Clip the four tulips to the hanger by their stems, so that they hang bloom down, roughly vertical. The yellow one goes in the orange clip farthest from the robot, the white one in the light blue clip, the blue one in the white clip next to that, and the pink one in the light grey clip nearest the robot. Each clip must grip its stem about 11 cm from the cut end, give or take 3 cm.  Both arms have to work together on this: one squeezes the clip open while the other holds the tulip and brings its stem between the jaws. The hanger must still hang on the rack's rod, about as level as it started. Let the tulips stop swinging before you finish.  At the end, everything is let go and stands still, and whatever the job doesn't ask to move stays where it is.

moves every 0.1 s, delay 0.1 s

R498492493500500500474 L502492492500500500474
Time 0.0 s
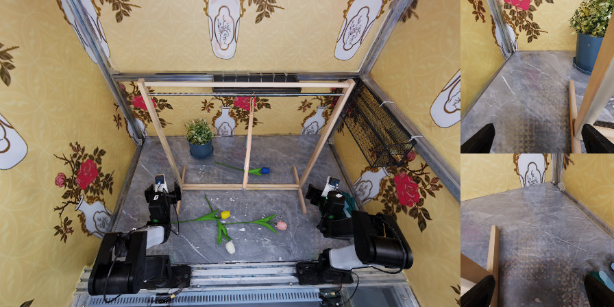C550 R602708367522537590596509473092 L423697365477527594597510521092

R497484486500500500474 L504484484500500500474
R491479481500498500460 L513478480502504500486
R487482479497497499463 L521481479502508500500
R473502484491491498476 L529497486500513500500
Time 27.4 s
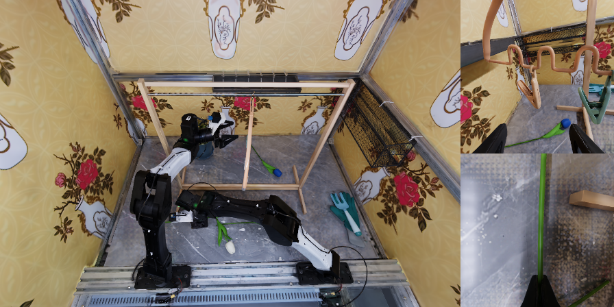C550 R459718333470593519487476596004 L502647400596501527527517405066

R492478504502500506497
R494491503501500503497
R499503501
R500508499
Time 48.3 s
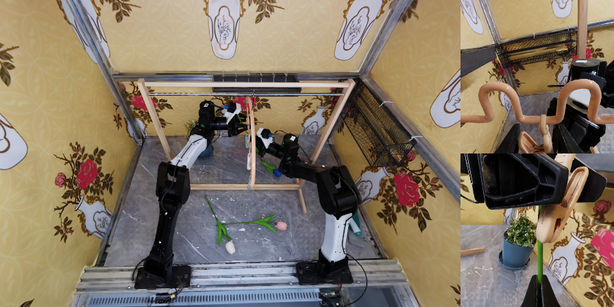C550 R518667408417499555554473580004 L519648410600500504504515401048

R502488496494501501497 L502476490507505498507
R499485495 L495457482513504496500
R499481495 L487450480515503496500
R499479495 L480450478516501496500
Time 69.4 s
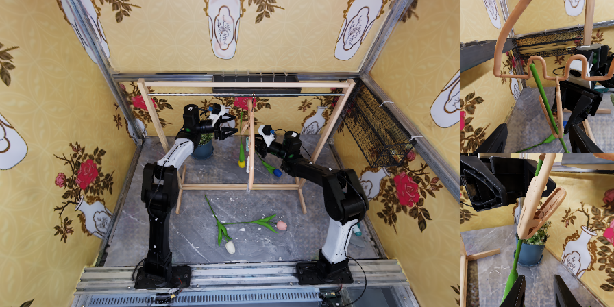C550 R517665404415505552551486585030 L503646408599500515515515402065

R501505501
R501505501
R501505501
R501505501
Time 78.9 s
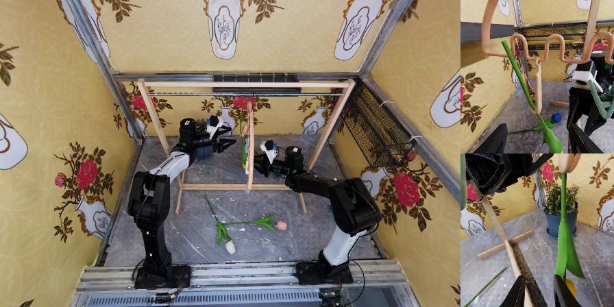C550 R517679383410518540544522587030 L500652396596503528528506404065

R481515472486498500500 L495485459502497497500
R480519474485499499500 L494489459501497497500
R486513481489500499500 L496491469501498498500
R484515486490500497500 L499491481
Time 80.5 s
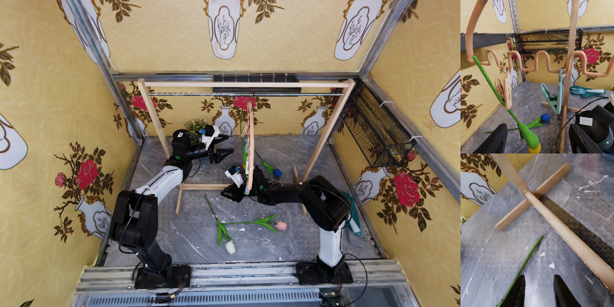C550 R487709359415550519544546577030 L497648381595501531531506405065

R480515484499506487500
R486511480501511485500
R491510477502516483500
R495505484502514486500
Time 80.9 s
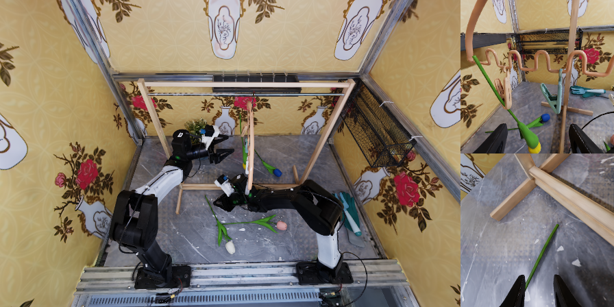C550 R480716350424562521553540575030 L497648381595501531531506405065

R500496485504516486500
R505488490505519486500
R505482497506517490500
R503476495505516489500
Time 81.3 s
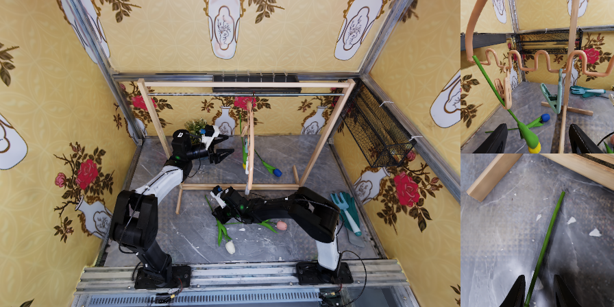C550 R479722341439574529568529568030 L497648381595501531531506405065

R505476495504517488500
R506477499503515490500
R507478497502514487500
R509479498500514486500
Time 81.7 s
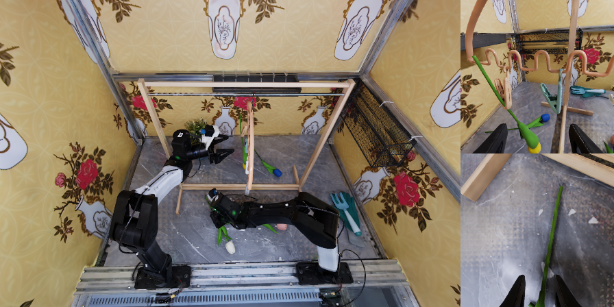C550 R479719338452580537578519560030 L497648381595501531531506405065

R508478499500513486500
R510485497499511486500
R515495496497509484500
R517499496496508483500
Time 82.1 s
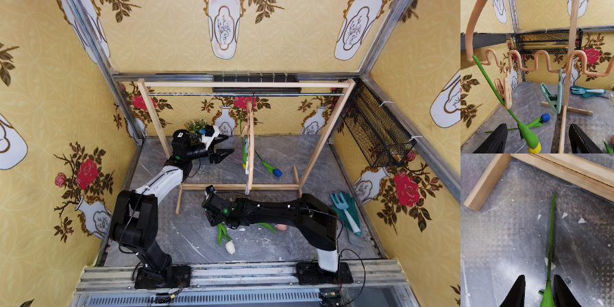C550 R478712337463583541585512552030 L497648381595501531531506405065

R516497495496508483500
R513495496498506487500
R512496497499504491500
R511498498500502493500
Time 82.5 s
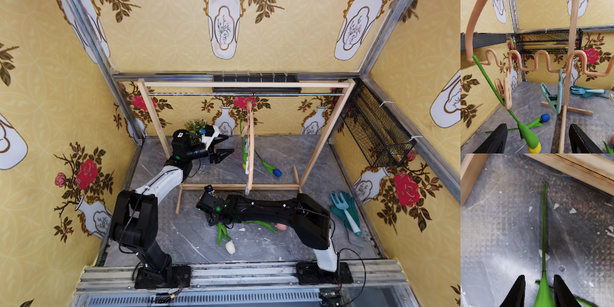C550 R479711336475589539589504546030 L497648381595501531531506405065

R509498500501502495500
R505497501502501496500
R503496501502501497500
R502496501
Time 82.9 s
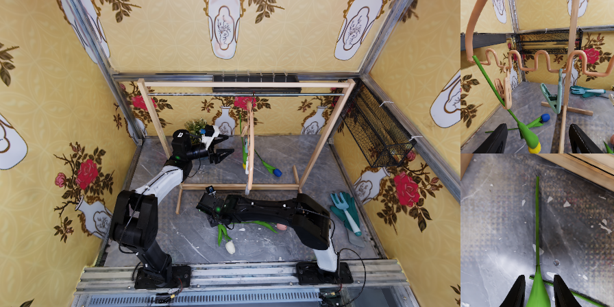C550 R482712336480590539589501545030 L497648381595501531531506405065

R500496501
hold
hold
hold
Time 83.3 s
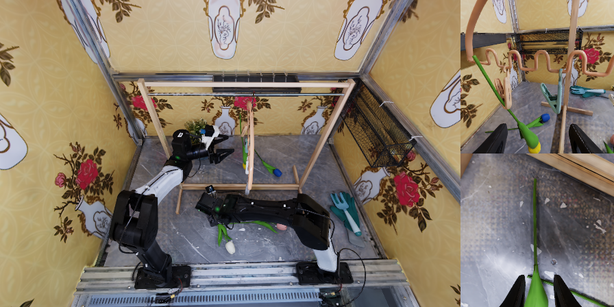C550 R482711336481590540589499545030 L497648381595501531531506405065

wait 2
R498512498500499500494
R496524496500498500494
R496531496
R500534496
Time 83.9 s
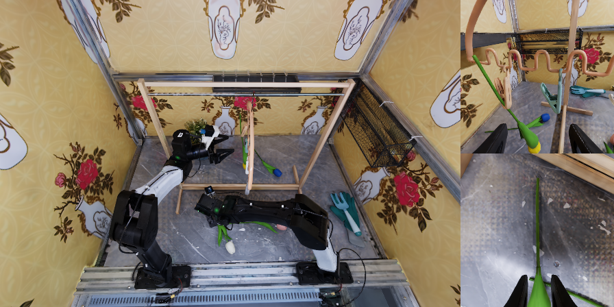C550 R481714336481589540589499545024 L497648381595501531531506405065

R501530498
R500523500
R499518500
R500515500
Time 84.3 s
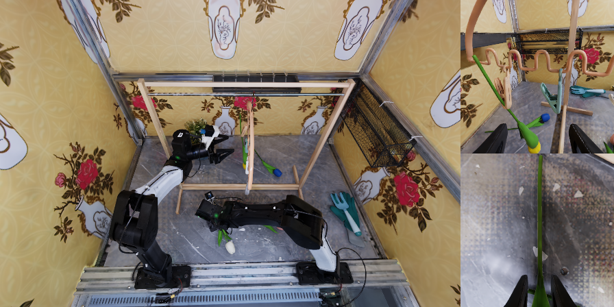C550 R481722335481590540589498546024 L497648381595501531531506405065

R501515499
R502515499
R503513499499499500493
R504510499499500500493
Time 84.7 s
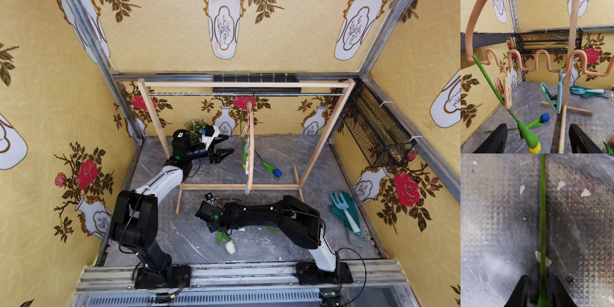C550 R480725335480589540589499546023 L497648381595501531531506405065

R504507498
R504506498
R505507498
R505507498
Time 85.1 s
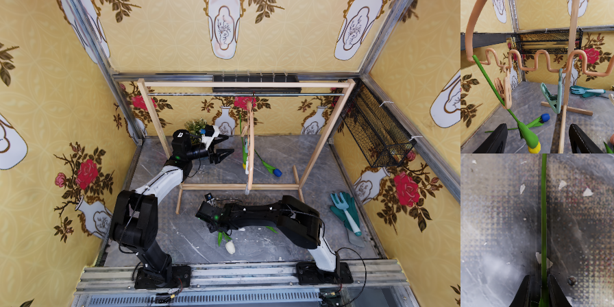C550 R480726335480589540589499546018 L497648381595501531531506405065

R504505498499499500482
R503504499499499500483
R505504498499499498495
R505504498
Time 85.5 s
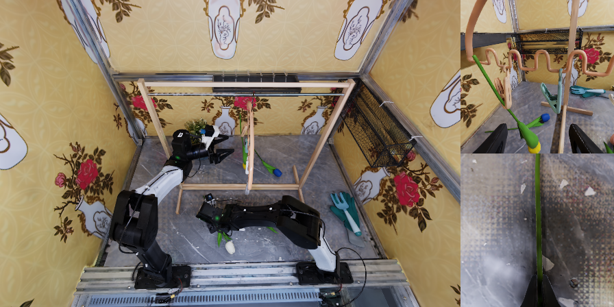C550 R480726335478589541589500546004 L497648381595501531531506405065

R505504498
R505503498
R505494498
R505484497
R503461498
R502440498
R497442500
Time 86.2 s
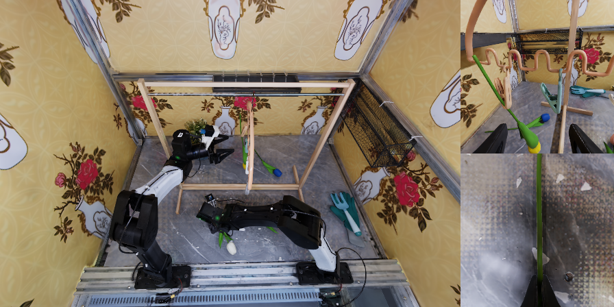C550 R482725334483590539588497547004 L497648381595501531531506405065

R492451503502500505497
R492466503502500506497
R492476503502500505497
R489476504502500506497
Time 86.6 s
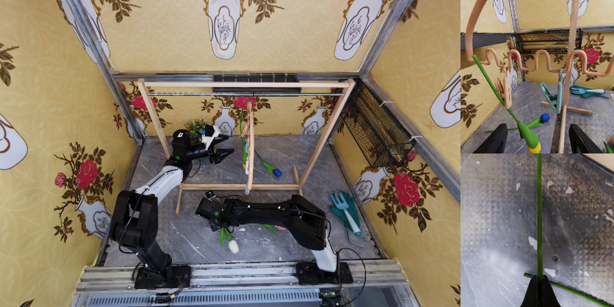C550 R484717333485592537588495547004 L497648381595501531531506405065

R488475505503500507497
R488476505503500507497
R490480504503500506497
R493487503502500504497
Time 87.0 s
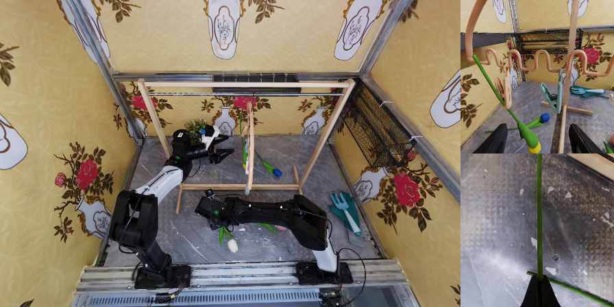C550 R482712334482590539588498547004 L497648381595501531531506405065

R496496502
R499501502
R500502501
R500502501
R499502501
R500502501
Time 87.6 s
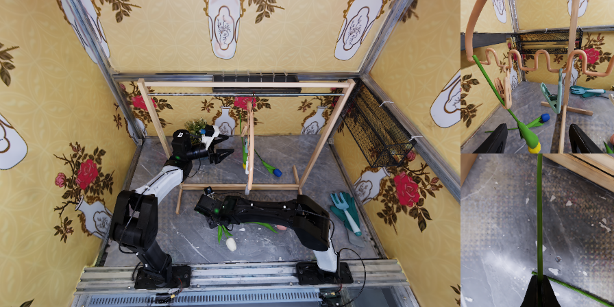C550 R481711334480590539588499547004 L497648381595501531531506405065

R500502501
R500502500
R501502501
R501502501
R501502501
R500502500
R495502495499499507497
R489501489498498515497
R486500486496497522497
R481493484495497527497
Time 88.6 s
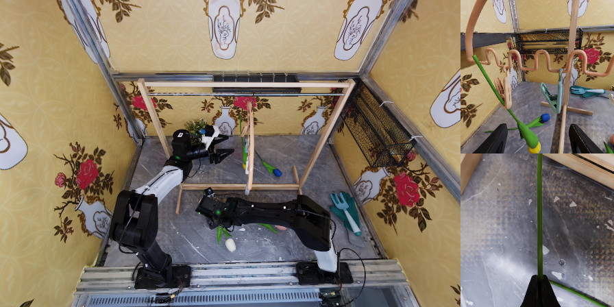C550 R481713334475589539588504548004 L497648381595501531531506405065

R473484489494497531497
R469481493493497533497
R468481499492497533497
R470482505491497532497
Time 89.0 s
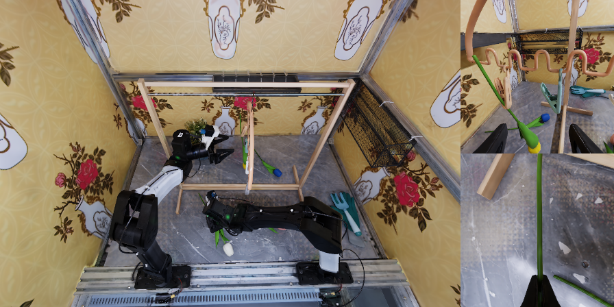C550 R476712330454582534583526550004 L497648381595501531531506405065

R472481515490497532497
R472480520489496532497
R475482527489493532497
R479489532490491530497
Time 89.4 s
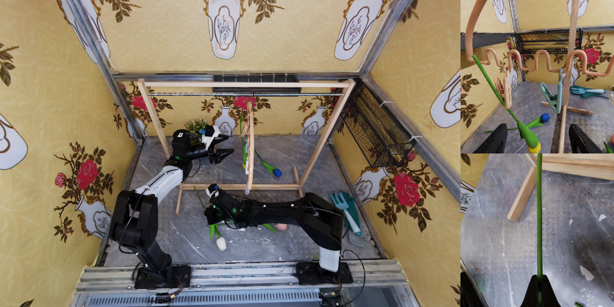C550 R468706339430565529570555546004 L497648381595501531531506405065

R486498519492491521497
R495501517494489517497
R501496518495486517497
R503496519496486517497
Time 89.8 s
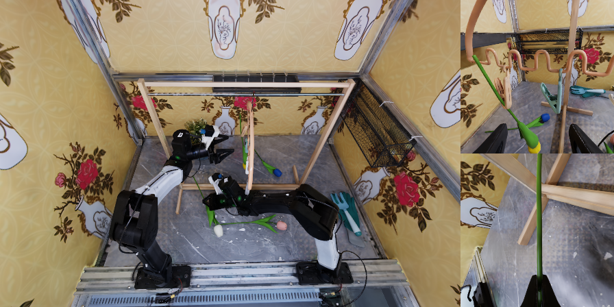C550 R467706348419554523558568545004 L497648381595501531531506405065

R515497523499486514497
R520493520502485513497
R517490510504485511497
R522488506506487509497
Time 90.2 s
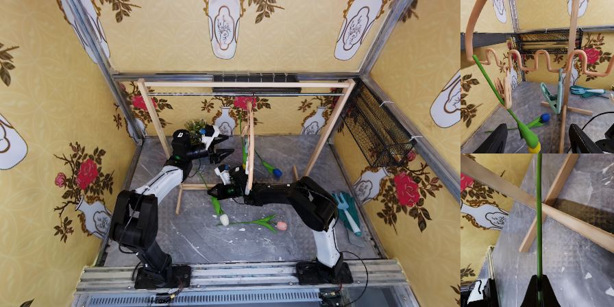C550 R473704359412544516546575548004 L497648381595501531531506405065

R527489503506488507497
R531487503506489506497
R534477507508492507497
R534467507511494508497
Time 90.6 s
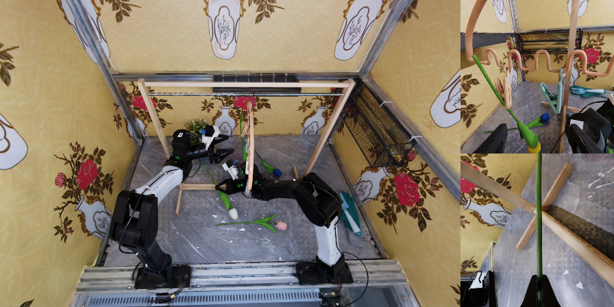C550 R483703366409539514540574554004 L497648381595501531531506405065

R533463505512495508497
R522471500510494507497
R528469505512496507497
R537466510513498507497
